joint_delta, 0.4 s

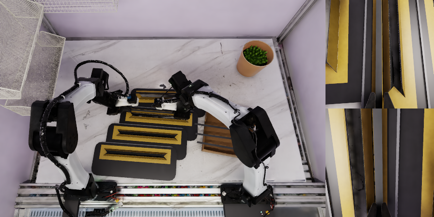R joints 35 121 86 -47 -12 -50, 326 -31 25, 0 24 -97, 100 -7 -2, 7. L joints -3 116 71 -46 37 91, 339 178 25, -5 -61 -79, -100 7 1, 7. Camera 40 24 863, 34 0 -94, 2 -100 0

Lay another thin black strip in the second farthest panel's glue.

R497500500506493499495 L500500500505499500496
